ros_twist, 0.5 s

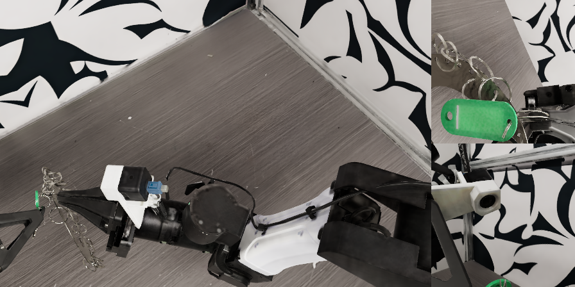R 423 18 240, 67 69 28, 72 -69 -1, 2. L 427 74 236, 20 -90 -39, -41 -44 80, 17. Camera 136 -4 753, 41 -30 -86, -59 -81 0

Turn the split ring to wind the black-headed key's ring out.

right_twist: {linear: {x: -0.002, y: -0.001, z: 0.004}, angular: {x: 0.00, y: -0.01, z: 0.02}}
right_gripper: {position: 0.000}
left_twist: {linear: {x: -0.001, y: 0.000, z: -0.002}, angular: {x: 0.00, y: 0.00, z: 0.00}}
left_gripper: {position: 0.001}
